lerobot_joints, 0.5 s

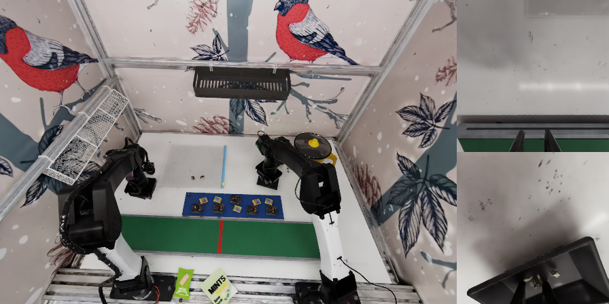R joints 22 137 115 -69 1 67, 428 -136 26, 0 0 -100, -71 -70 0, 13. L joints 12 99 71 -62 1 11, 297 364 78, -1 0 -100, 0 -100 0, 20. Camera -82 29 809, 66 2 -75, 4 -100 1
{"right_j1.pos": 22.1, "right_j2.pos": 136.5, "right_j3.pos": 115.5, "right_j4.pos": -69.0, "right_j5.pos": 0.9, "right_j6.pos": 67.0, "right_grip.pos": 14, "left_j1.pos": 11.8, "left_j2.pos": 98.7, "left_j3.pos": 70.8, "left_j4.pos": -62.2, "left_j5.pos": 0.9, "left_j6.pos": 11.4, "left_grip.pos": 21}

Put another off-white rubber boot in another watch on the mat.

{"right_j1.pos": 22.1, "right_j2.pos": 136.6, "right_j3.pos": 115.5, "right_j4.pos": -68.7, "right_j5.pos": 0.9, "right_j6.pos": 67.0, "right_grip.pos": 2, "left_j1.pos": 11.8, "left_j2.pos": 98.7, "left_j3.pos": 70.8, "left_j4.pos": -62.2, "left_j5.pos": 0.9, "left_j6.pos": 11.4, "left_grip.pos": 21}
